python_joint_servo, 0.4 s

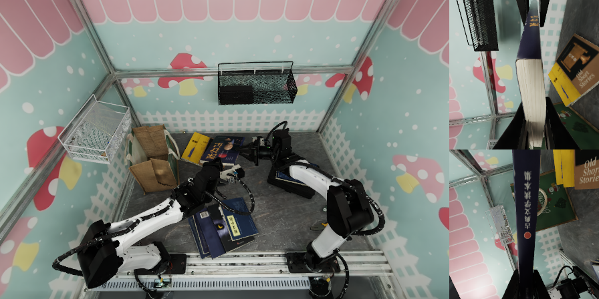R joints 21 96 67 13 -52 91, 385 -17 261, 27 94 -19, -30 -11 -95, 13. L joints -51 71 49 5 -35 71, 323 69 270, 94 -23 -26, -29 -11 -95, 13. Camera -129 47 890, 64 0 -77, -1 -100 0
right.servo_j([0.361, 1.682, 1.163, 0.227, -0.901, 1.593])
right.gripper.move(0.013)
left.servo_j([-0.881, 1.233, 0.852, 0.085, -0.603, 1.232])
left.gripper.move(0.013)

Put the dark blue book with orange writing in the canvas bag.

right.servo_j([0.363, 1.682, 1.168, 0.221, -0.909, 1.599])
right.gripper.move(0.044)
left.servo_j([-0.882, 1.234, 0.854, 0.094, -0.596, 1.237])
left.gripper.move(0.000)
